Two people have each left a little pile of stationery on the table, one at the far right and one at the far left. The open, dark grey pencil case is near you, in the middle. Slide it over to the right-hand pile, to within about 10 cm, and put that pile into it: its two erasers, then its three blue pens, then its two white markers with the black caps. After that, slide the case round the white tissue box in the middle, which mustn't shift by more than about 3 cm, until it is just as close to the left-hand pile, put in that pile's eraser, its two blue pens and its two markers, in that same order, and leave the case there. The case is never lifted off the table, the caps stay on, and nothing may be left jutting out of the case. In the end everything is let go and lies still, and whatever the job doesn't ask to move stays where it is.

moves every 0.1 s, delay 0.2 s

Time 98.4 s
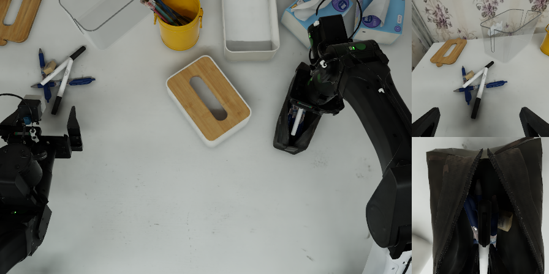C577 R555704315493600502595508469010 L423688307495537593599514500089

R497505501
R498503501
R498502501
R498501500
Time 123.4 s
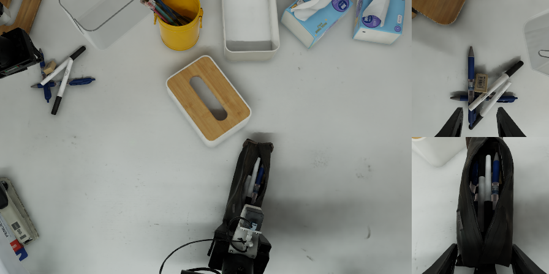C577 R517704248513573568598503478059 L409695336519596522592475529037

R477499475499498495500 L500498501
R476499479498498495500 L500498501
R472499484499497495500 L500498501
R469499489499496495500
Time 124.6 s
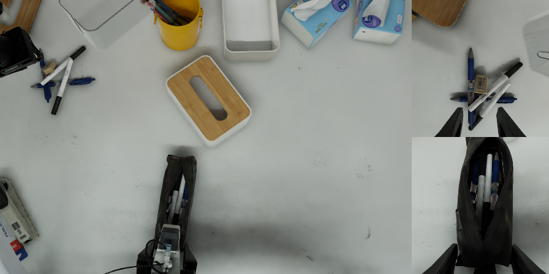C577 R481703244504573568600503491059 L409695336519595523592475528037

R469501525501492494500
R470502525501492494500
R471502528501492495500
R474503529500492494500
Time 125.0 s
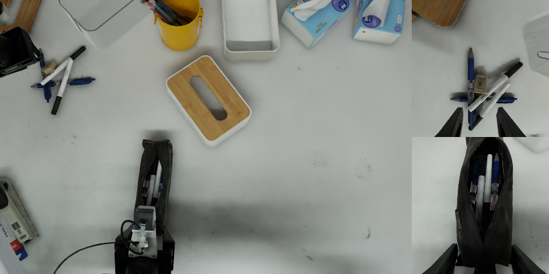C577 R470703253500573568600503497059 L409695336519595523592475528037

R475503528500493495500
R474504530500493495500
R477505528500493494500
R479505525500493495500
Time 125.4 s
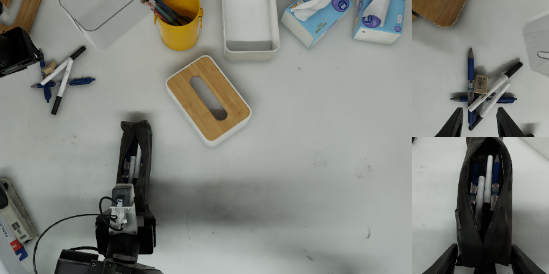C577 R462703263497573569600502502059 L409695336519595523592475528037

R486505517499495495500
R490506513499495494500
R491506511499496494500
R493507510499497494500
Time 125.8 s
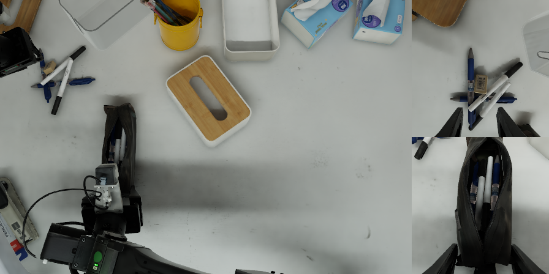C577 R455702271494572569600502507059 L409695336519595523592475528037

R496507509499497494500
R499508507499498494500
R501508505499498494500
R501508505499499494500
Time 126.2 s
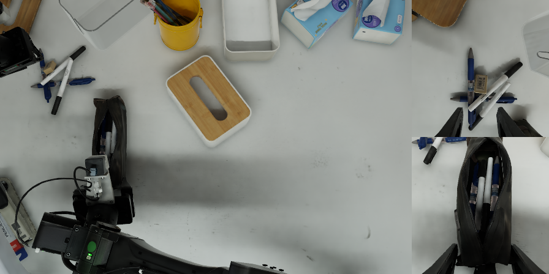C577 R451702274492572569600502509059 L409695336519595523592475528037

R500509506499499495500
R500509506498499495500
R502509505498499495500
R503509503498499494500
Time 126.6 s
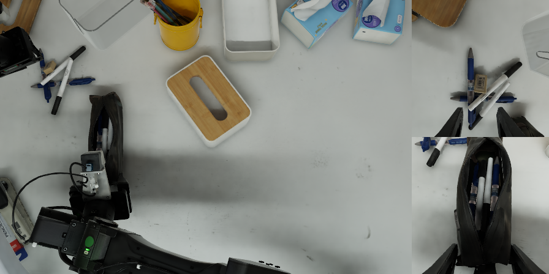C577 R450702276492572569599502510059 L409695336519595523593475528037

R505509500499499494500
R505509499499499494525
R506509499499500495525
R506509499499500495514
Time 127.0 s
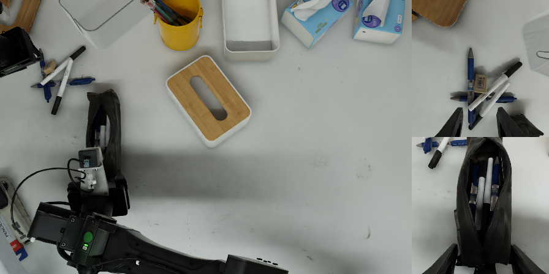C577 R449702277491572569599501511068 L409695336519595523593475528037

R504504500500500497500
R501498501
R500494501
R499494501
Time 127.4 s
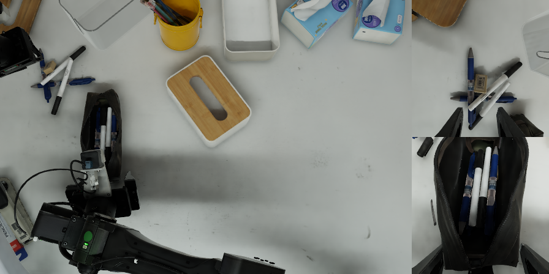C577 R451706277495574567599496512083 L409695336519595523593475528037

R499494501
R499494501
R499494501
R499494501
R499495501
R499495501
R499495501
R499495501
R499495501
R499495501
R499495501
R499495501
R499496501
R498496501
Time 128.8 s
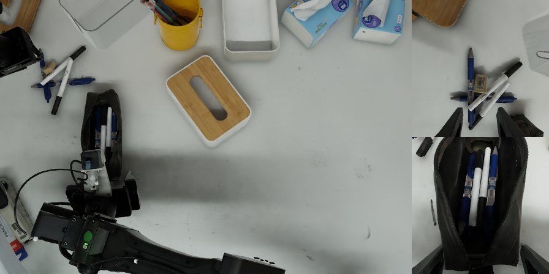C577 R451706277495574568599496512083 L409695336519595523592475528037

R498496500
R499497500
R499498500
hold
hold
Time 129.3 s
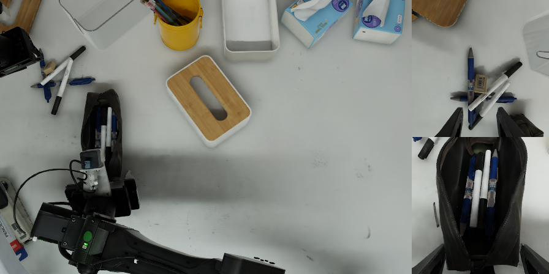C577 R451705277495573568599496512083 L409695336519595523593475528037

hold
R500494491499500504506
R500489483499500508506
R501483471499500514500 L501504501498501499500
R500481462498500518500 L502507501497502498500
R496486460498499518500 L503508501496503498500
R502488463498499517500 L505517504495504497500
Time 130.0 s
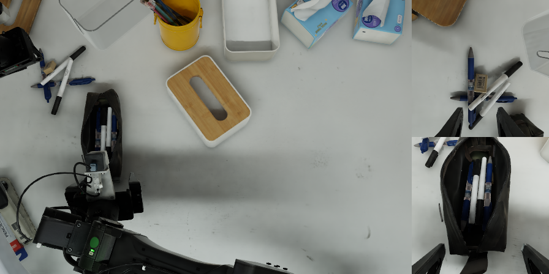C577 R453698272488571569599506511088 L409694336519596523592475528037

R512490469497500516500 L508528504492505496500
R518495475497500512500 L509531502491504495500
R523494484497500509500 L509528500492504495500
R527496491498500506500 L510521499494503496500
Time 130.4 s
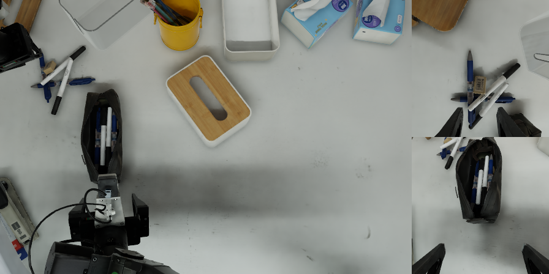C577 R457692262477568569597521511088 L408696338520596520593475528037

R536500494498499502500 L511517502495503496500
R526505495 L510515503496503497500
R526505496497499500500 L509516502497502497500
R530505499497499500500 L508517498496502497500
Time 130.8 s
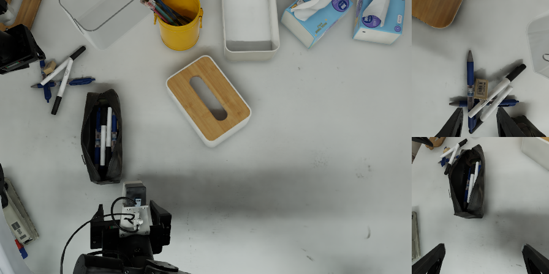C577 R467686260474566570596526511088 L409697339521596518593475527037

R541506499497499498500 L508516498496502497500
R544503499497498498500 L507515498496502497500
R541501498497497498500 L507515499497502497500
R528507497497497497500 L506513500497502497500
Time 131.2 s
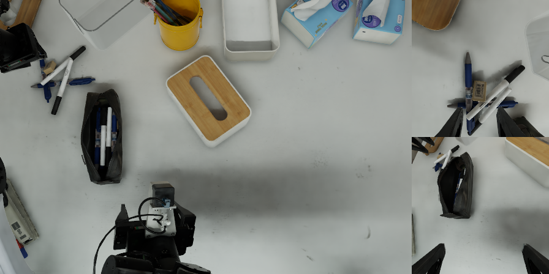C577 R478683260474566570595528509088 L410698339521596517593475527037

R519511496497497496500 L505509500498501498500
R514515496497496495500 L503503501
R512519495496496495500 L501498501
R508517496497497496500 L500497501
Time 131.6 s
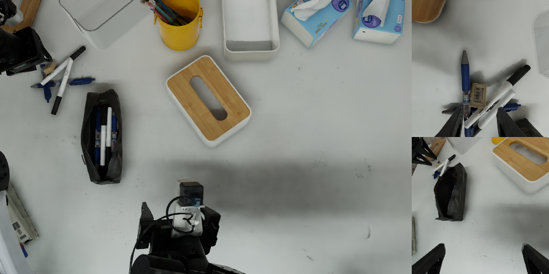C577 R486680260473565571595530510088 L411702338524596513593474527037

R503515496497497496500 L499503500
R501517496497497496500 L499509498498500500500
R501517496497497496500 L499514497
R501517496497497496500 L500518496496500499500
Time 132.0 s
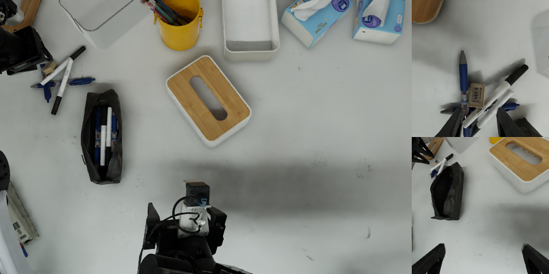C577 R488680260473565571595529510088 L412702338524596514593473527037

R501515496497498496500 L500520496496500499500
R501512497498498497500 L499520496495500500500
R500509499 L499514497
R501508499 L499508499
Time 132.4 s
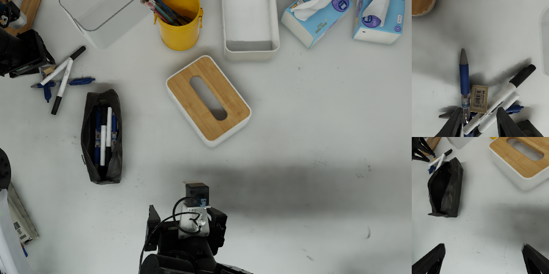C577 R488682259472567569595528511088 L412706337525596510592474527037

R500505500 L498503500
R500502501 L498501501
L498501501
L498501501
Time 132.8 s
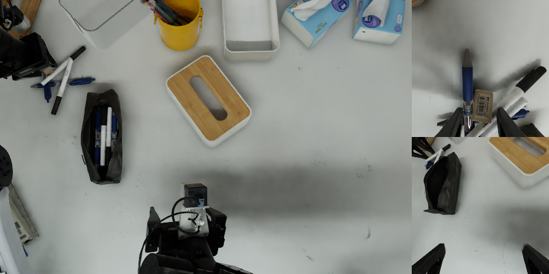C577 R488684259473568568596526512088 L412708337525596509592474528037

L498502499500500501472
L499503499500500501472
L499503499500500500486
L497504497499499501495
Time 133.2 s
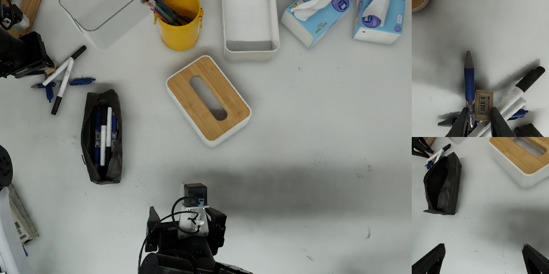C577 R488684259473568568596527512088 L412707338526596510592472527014

L498504497498499501495
L498504496498500501495
L498494497501499501490
L497484498503499501490
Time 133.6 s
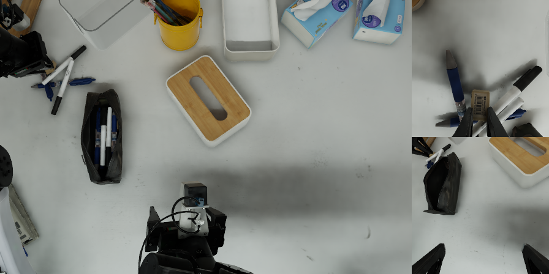C577 R488684259473568568596527512088 L412707338526596510592472527014

L500470496506501504490
L503456493507502506490
L504448491508503507490
L510441494510506509490
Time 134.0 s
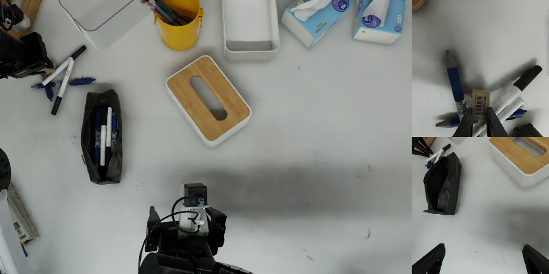C577 R488684259473568568596526512088 L412707335523597510593475527014

L513444493510507511490
L514451491508507511490
L510462493506506509490
L506466494506505507490
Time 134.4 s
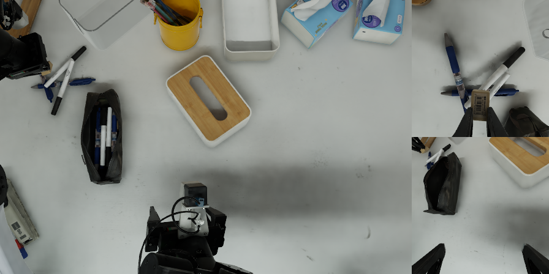C577 R488684259473568568596526512088 L416695332515598513596482520014

L503470493505504506490
L503470493505503506490
L505468496505503505490
L506468497505503504490
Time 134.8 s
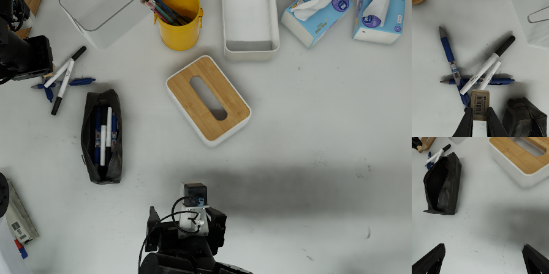C577 R488684259473568568596526512088 L418692329510599513598488515014

L504471497505502503490
L503470497506502503490
L504468497506502503490
L505468497506502503490
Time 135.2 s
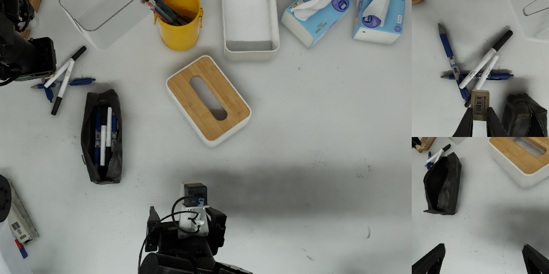C577 R488684259473568568596526512088 L419690328506599513599492513014

L504471498506502502490
L503475499505501501490
L501476499505501501490
L501477500505501501490
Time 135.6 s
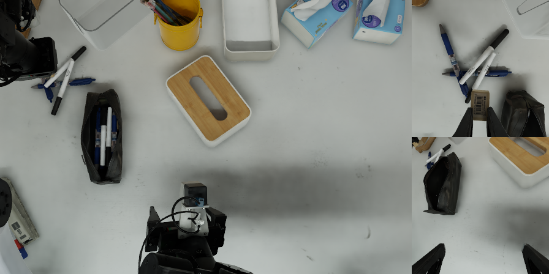C577 R488684259473568568596526512088 L420688328504599514599494511014

L501477500505501500504
L502477500505500500490
L502479501505500500495
L502484502504500500495
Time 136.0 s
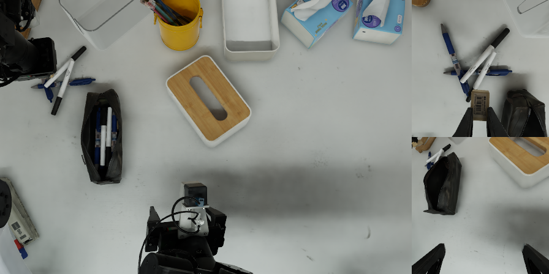C577 R488684259473568568596526512088 L420686327504599514599495511014

L501492502503500500495
L500498503
hold
hold
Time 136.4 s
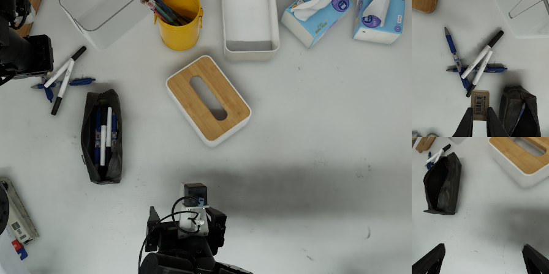C577 R488684259473568568596526512088 L420682327504599517599495510014

hold
hold
hold
hold
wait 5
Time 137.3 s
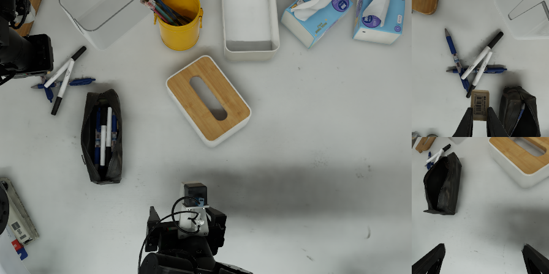C577 R488684259473568568596526512088 L420682327504598518599494510014

hold
L503501496500496498490
L506501493501493496490
L511501486502486492504
L517499481502482489500
L521495481504478487490
L523494484505477485490
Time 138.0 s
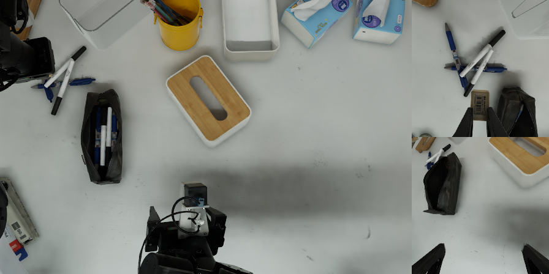C577 R488684259473568568596526512088 L421683323506598518597491520014

L524497483505476484504
L523499483504475484500
L523499484503475483490
L523498485503476483490
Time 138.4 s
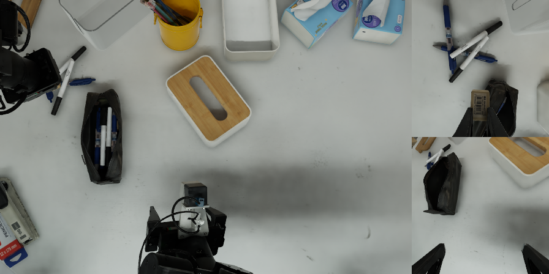C577 R488684259473568568596526512088 L427682317513596524589478541014

L523498484502476482504
L523499483501476482500
L523499483500476481500
L523500482500476481490
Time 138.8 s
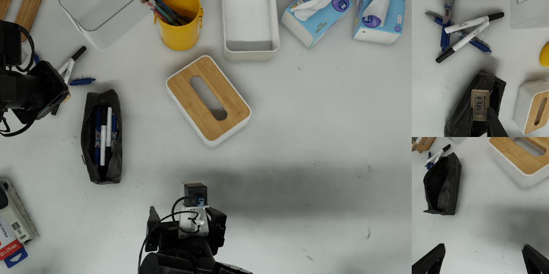C577 R488684259473568568596526512088 L432681311521593530572465559014

L523500482499477481490
L523500482499477480504
L523500483498477480500
L523501482498477479500
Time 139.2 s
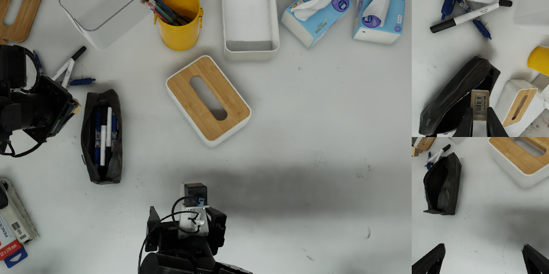C577 R488684259473568568596526512088 L438680305528589535551455574013

L524506483497479480490
L524511483497480480490
L522521490497485485504
L519528495498489489500
